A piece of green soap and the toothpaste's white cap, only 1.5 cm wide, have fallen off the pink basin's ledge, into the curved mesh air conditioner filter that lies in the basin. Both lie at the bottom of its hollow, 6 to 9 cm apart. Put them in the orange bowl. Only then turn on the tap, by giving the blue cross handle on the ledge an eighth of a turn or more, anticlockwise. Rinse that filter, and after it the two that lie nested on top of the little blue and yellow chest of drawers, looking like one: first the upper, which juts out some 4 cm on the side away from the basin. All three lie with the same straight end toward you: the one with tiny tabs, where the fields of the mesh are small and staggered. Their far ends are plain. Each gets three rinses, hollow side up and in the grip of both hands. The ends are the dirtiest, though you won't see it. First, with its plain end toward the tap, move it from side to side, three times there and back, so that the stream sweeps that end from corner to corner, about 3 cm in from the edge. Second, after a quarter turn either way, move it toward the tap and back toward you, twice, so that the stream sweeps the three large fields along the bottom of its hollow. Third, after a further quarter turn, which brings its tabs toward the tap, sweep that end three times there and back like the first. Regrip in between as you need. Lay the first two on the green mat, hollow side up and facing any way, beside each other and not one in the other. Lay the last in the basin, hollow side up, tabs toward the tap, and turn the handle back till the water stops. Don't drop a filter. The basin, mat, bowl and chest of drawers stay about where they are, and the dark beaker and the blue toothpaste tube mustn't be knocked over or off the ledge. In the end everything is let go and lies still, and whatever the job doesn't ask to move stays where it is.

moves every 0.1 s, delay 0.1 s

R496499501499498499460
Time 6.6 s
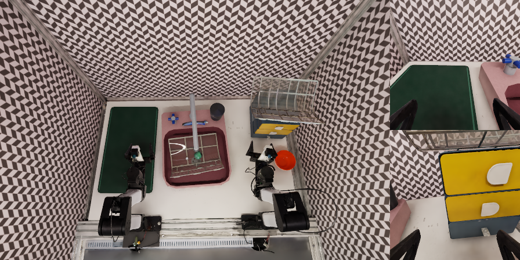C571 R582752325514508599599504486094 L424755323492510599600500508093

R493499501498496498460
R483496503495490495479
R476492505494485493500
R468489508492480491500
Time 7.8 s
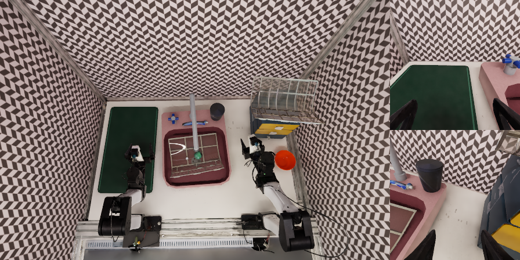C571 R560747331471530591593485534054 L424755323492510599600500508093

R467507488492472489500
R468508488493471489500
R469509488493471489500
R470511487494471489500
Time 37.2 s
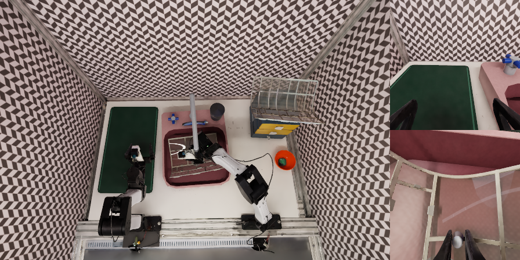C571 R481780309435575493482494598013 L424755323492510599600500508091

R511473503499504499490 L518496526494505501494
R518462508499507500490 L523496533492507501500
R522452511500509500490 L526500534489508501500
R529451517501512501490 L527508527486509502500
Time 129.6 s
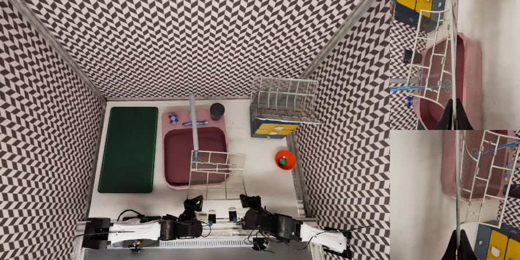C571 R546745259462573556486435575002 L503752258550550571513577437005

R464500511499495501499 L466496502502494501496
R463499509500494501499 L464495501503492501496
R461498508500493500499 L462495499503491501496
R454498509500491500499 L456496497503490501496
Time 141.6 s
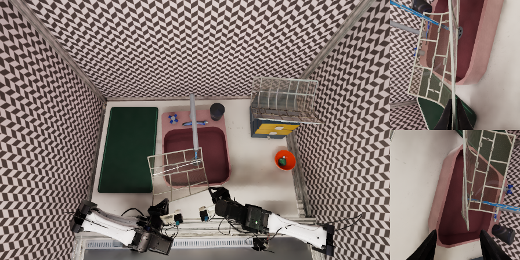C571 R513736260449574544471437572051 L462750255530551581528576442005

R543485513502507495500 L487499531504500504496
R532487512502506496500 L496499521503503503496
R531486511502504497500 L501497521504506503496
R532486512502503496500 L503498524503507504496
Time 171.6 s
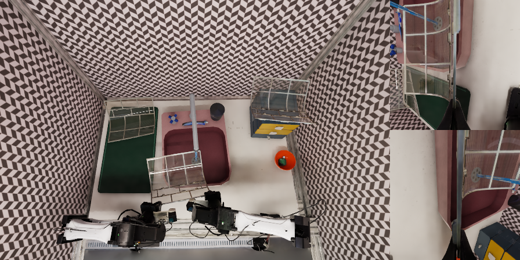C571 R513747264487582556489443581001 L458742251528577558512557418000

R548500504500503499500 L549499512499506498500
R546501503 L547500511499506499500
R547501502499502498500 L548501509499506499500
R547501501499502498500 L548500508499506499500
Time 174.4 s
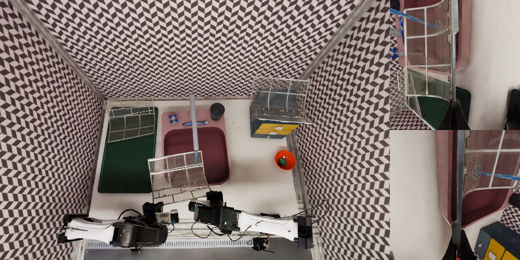C571 R512747263487582555488443582001 L457740250529577557510557418000

R535501506501501499500 L534504513499500499500
R545501505500502498500 L545504514499503500500
R547500505500502498500 L547504514500505500500
R545501503500502498500 L544504512500505500500
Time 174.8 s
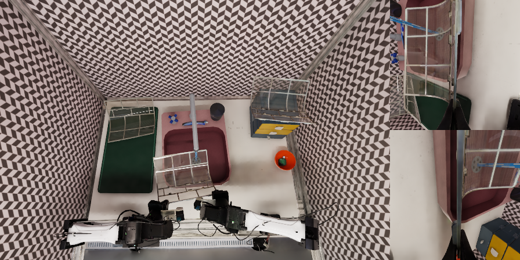C571 R521747264488582556491443582001 L466740253531576557511556418000

R545501502500502498500 L544504511499506501500
R545501501500502499500 L544503511499506501500
R544501500500502499500 L543503510499506501500
R544502499499502498500 L544504508499506501500
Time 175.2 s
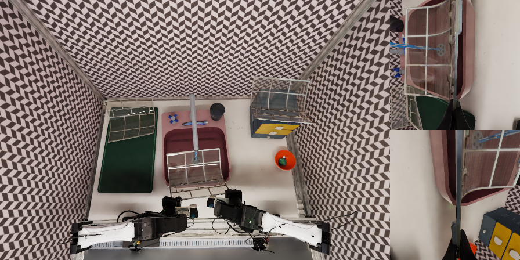C571 R535747266491582557495442582001 L480740256533576556508557418000

R543502498499502498500 L543506507498506501500
R542502497499502499500 L542505507498506502500
R543503495499502499500 L543506506498506502500
R543502495499502499500 L544506505498506502500
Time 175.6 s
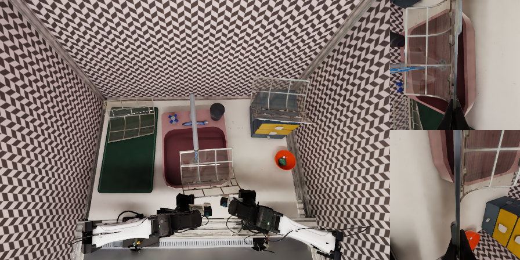C571 R550747265494581558499442582000 L494740259535575555504558418000

R542503494 L543507504498506501500
R515503496 L516508500497504501500
R486502497498495499500 L488508497497501502500
R464502499498493499500 L466508494497499503500
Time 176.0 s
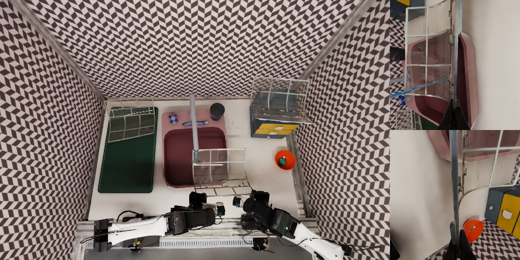C571 R561746265497581558502442581000 L506740260538575554502558419000

R457500501499494501500 L458508493497498502500
R460499502500495501500 L461507494498498501500
R466499501500495502500 L467506496498498501500
R472497501501496502500 L473505497
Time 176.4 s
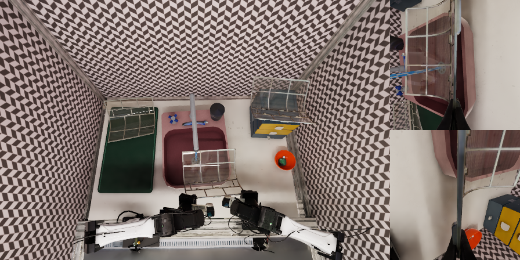C571 R549748265495582556498444582001 L494740258535576554503557418000

R482497501501497501500 L483505498
R484496501501497501500 L485505498499499500500
R486497501501497501500 L487505498
R486497501501497500500 L487506498
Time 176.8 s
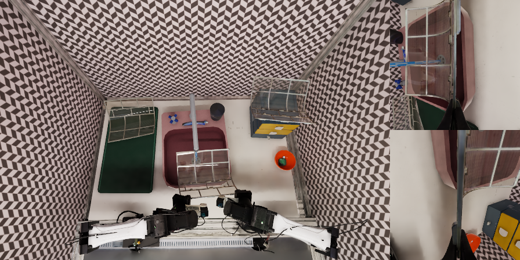C571 R544748265494582556497444582001 L488740258534577555504557418000

R486497501501497501500 L487505498
R487496501501497501500 L488505498499499500500
R488497501501497501500 L489505498
R489498500501497500500 L490505498
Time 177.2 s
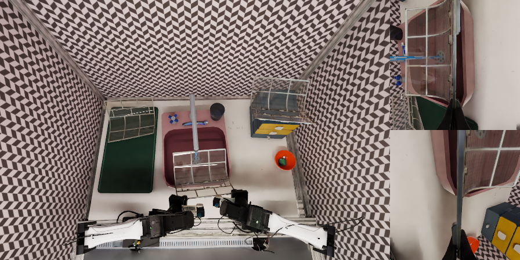C571 R540748265493582556496443582001 L485740257533577555504557418000

R491498500501497500500 L491505498
R493497500 L494505499
R496497500 L497504499
R497497500 L498504499
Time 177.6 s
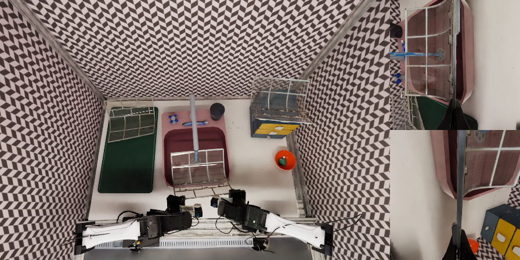C571 R538748265492582556495443582001 L483740257533577555505557418000

R498497500 L498505499
R498497500 L498505499
R498497500 L498504499
R498497500 L499503499
R498497499 L499503499
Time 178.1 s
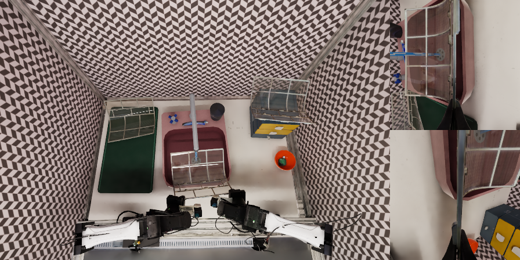C571 R538748266493582557495443582001 L482741257533576555505557418000

R498498499 L499503499
R499498499 L499503499
R499499499 L499503499
R499499499 L499502499
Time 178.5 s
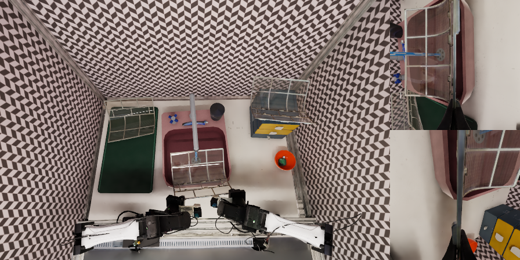C571 R537748266493582557494443582001 L482741257534576555505557418000

L499503499
L499502499
L499502499
L499502500
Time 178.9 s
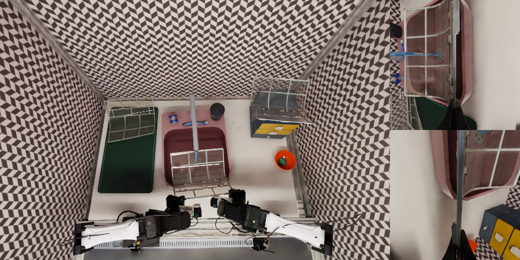C571 R537748266492582557494443582001 L482741257534576555506557418000

L499502500
hold
hold
hold
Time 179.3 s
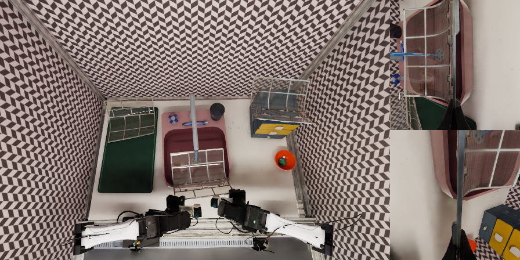C571 R538747266492582557494443582001 L483741257534576554506556417000

hold
hold
L499502500
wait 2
R498500500500500500540
R498500500500500500540
R500500501500500500536
R505502503500502497512 L500502497500503503500
R507502503500502497506 L501502496500503503500
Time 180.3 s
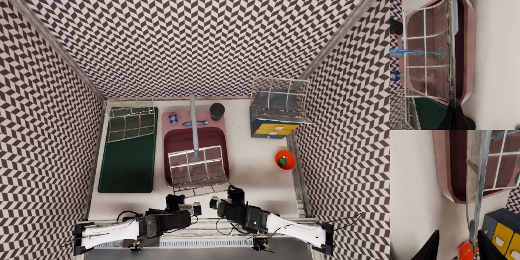C571 R535747265488582556494443582048 L482741258533576556509556418001

R506502502500502497500 L500501496500503502500
R506503502500501497500 L500500497500503502500
R505502501500501497500 L499500498
R510495497500501497500 L499500498
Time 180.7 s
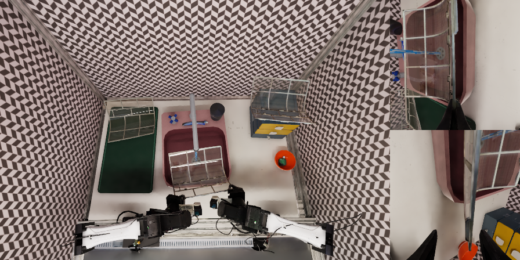C571 R536747265489582556494443582050 L482741258533576556508556418001

R515488492 L499500498
R520478488499501501500 L499500498
R525473485497502504500
R523481491491504509500 L499499498
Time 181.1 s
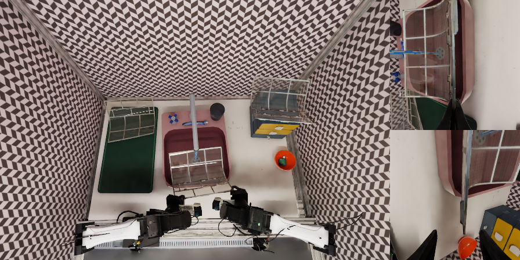C571 R539743263490583555493444583050 L482742258532577555506557418001

R519493496485504511500 L499499498500501500500
R513504501481504513500 L498498496501503500500
R505507499479500516500 L496498495502505500500
R496506497479496519500 L494498492503508502500
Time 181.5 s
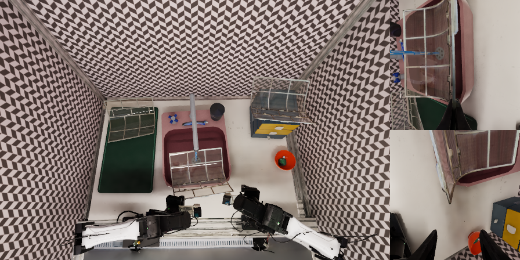C571 R548739264486587546510455589050 L482741257533577555504557418001

R491506496479493521500 L492501491505510503500
R487506497480492522500 L491502490506511505500
R484506499480491523500 L490503491507511506500
R479506503480491524500 L490501493507511506500
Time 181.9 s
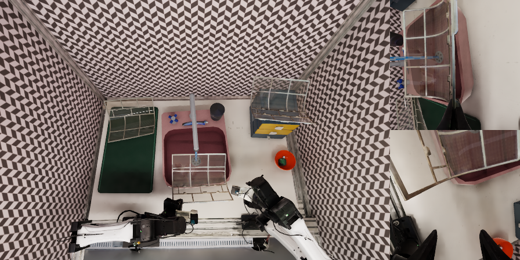C571 R552740267473591531524475594050 L480740253539575553495560420001

R476505506480492524500 L489501494508511506500
R475502508481493525500 L489502495508512506500
R475498509482495526500 L490503495508512505500
R476495511483497526500 L492506497508512506500
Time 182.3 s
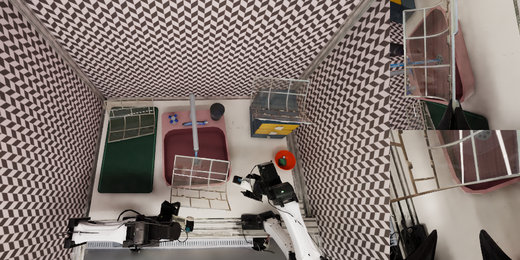C571 R549744271456589510527502596050 L477740250544573552482564425001

R478492512484499526500 L493508498508512506500
R480495509483500526500 L495510500509512506500
R483497506482501526500 L496511500509512505500
R487501502481501526500 L499510500508513504500
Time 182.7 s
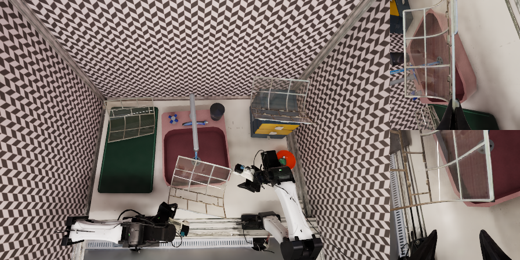C571 R546746277439579497527524593050 L474742249546572551469567433001

R489503499481502526500 L502509501508513503500
R491505497480502525500 L504508501507513502500
R492507494479502525500 L505508500507513501500
R490507493480503524500 L505507499505511501500
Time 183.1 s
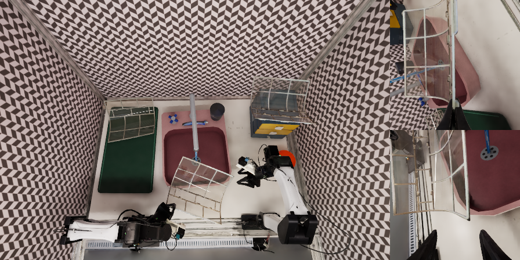C571 R546750280425564487524546586050 L473745249550570551458571443001

R489505492482503521500 L506504499504509500500
R488500492486503518500 L507502499502507499500
R488497492490503514500 L507501500501505499500
R487496491492503511500 L506501500501503498500
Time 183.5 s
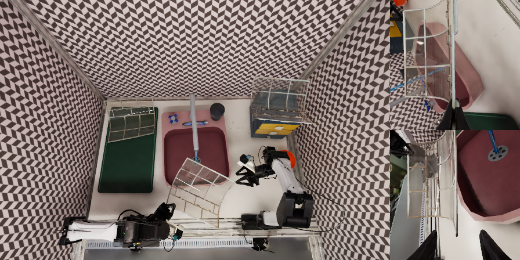C571 R545754280416550480517560578050 L473747248553569549452572450001

R487496491493503508500 L506500499500502498500
R487498492494502507500 L506501499
R488498493494502506500 L506500499500502498500
R490498494495502505500 L506500499
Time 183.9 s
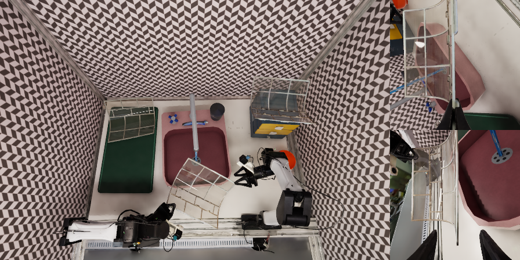C571 R543755279413546479515563577050 L473747249554569549450572452001

R492497495495503504500 L505500500
R494496495495502504500 L503499500
R494495494495502504500
R494495494495502504500
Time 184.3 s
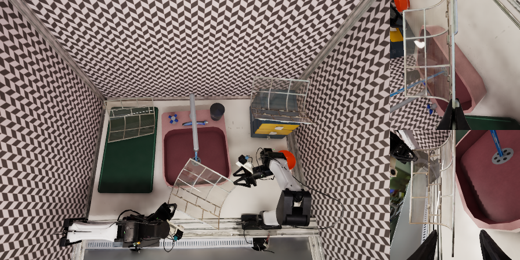C571 R542755279413545479515563576050 L474747248555568548451573453001

R494495494495502504500
R495495495496502504500
R497496496497501503500
R499497497
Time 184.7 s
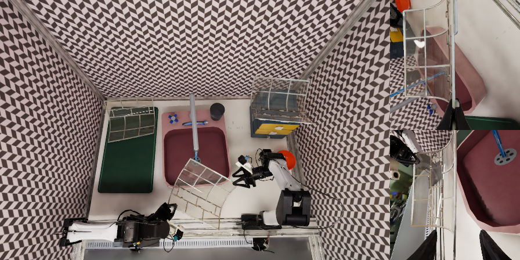C571 R541755279412542480514565574050 L474747248556568548451573453001

R500497497
R500499498
hold
hold
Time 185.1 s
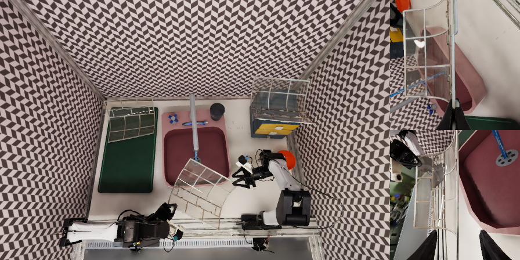C571 R540754278411541479514567573050 L474747248556568548451573453001

hold
R488504499501498499500
R475507499501496499500
R471510499501497499500
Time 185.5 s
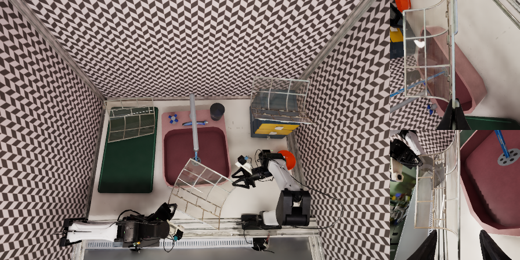C571 R539754277412541477512568573050 L474747248556568548451573453001

R475510503
R486508508502504500500
R493504511503504501500
R497502512503503501500
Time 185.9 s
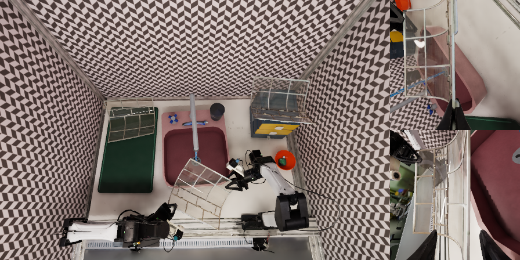C571 R532757274413541473510568572050 L474747248556568548451573453001

R498501510503502501500
R498501508503502500460
R499501508503502500460
R499500506503501501468
